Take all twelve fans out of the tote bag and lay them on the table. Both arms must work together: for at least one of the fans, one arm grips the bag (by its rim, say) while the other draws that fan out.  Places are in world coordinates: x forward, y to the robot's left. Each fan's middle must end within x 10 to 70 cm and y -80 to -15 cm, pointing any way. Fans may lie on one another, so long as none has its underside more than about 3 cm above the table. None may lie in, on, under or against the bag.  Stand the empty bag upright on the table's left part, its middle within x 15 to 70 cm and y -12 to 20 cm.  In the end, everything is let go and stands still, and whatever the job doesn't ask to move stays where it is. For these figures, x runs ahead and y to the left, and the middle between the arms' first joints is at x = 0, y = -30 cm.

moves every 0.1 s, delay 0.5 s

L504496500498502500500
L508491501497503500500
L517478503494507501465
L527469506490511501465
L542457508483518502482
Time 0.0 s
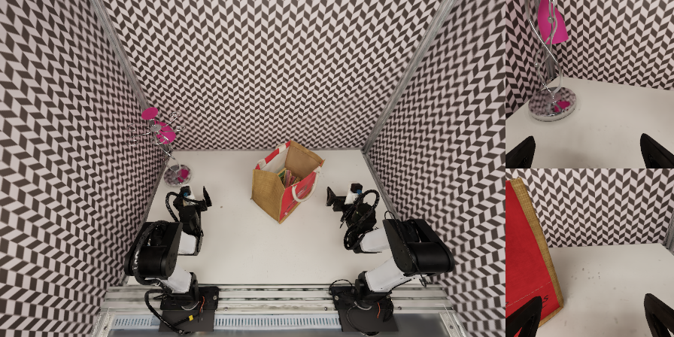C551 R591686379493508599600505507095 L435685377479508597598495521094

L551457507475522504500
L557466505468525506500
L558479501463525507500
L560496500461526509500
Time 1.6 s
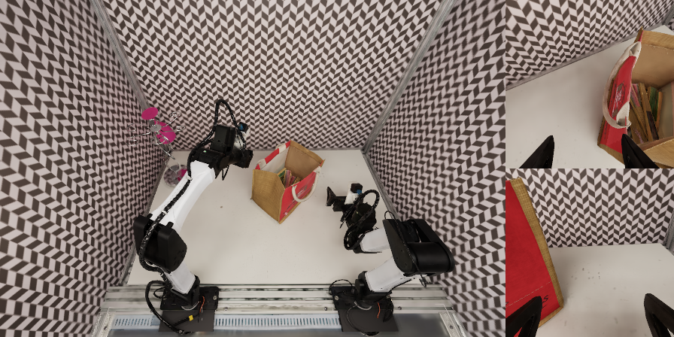C551 R591686379493508599600505507095 L498648397541566564585497448060

L504513484491506503500
L501514484492504503500
L503509490495504502500
L504505493497503501500
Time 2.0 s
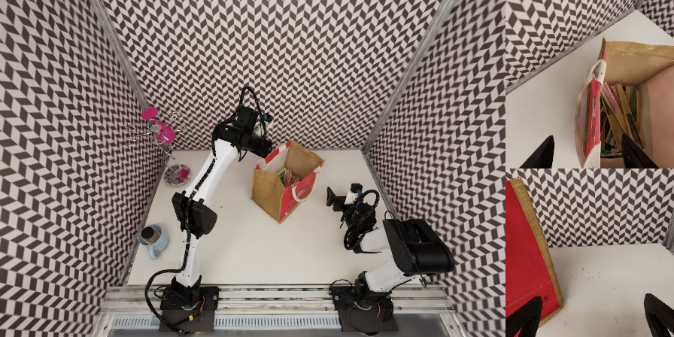C551 R591686379493508599600505507095 L513648403548573549576493435060

L505503494498503500500
L504506496498503500500
L503506498
hold
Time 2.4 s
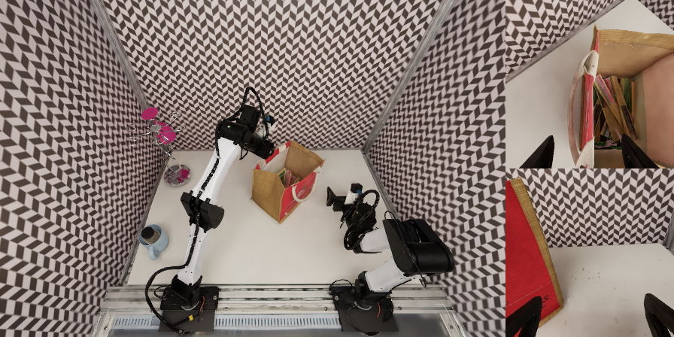C551 R591686379493508599600505507095 L513650400547577543574491434060

L501494501
L500494501
L500495501
L500496501
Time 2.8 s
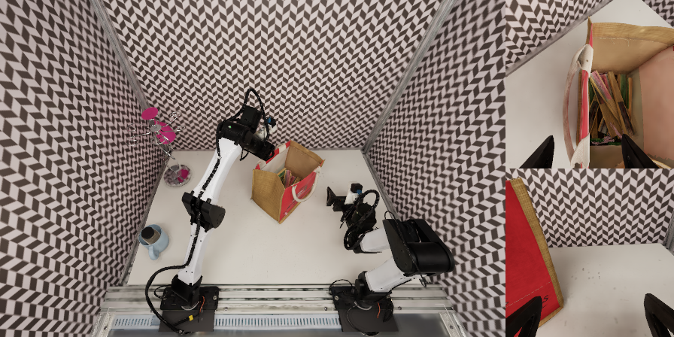C551 R591686379493508599600505507095 L514653399548579539572490432060

L500496501
L499494500
L499494500
L499494500
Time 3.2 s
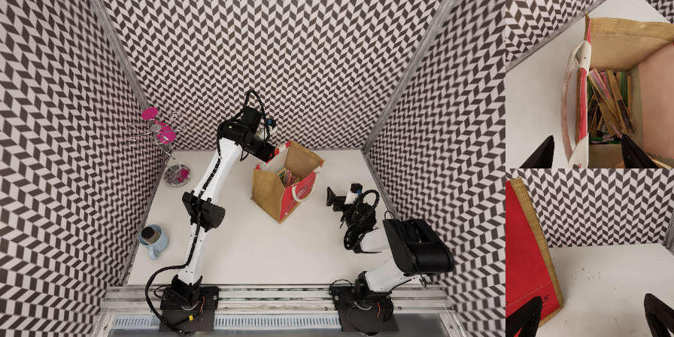C551 R591686379493508599600505507095 L514652399548578539572490431060

L499494500
L500499500
L501504501500500501500
L503517503498500502500
L506526506498500503500
L508540508496500504500
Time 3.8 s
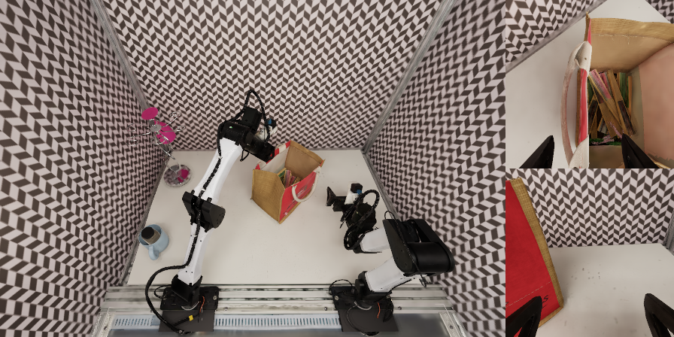C551 R591686379493508599600505507095 L514653399549578539572490431060

L508544508496499505500
L508538510498499504500
L507535511499499504500
L505529511499498504500
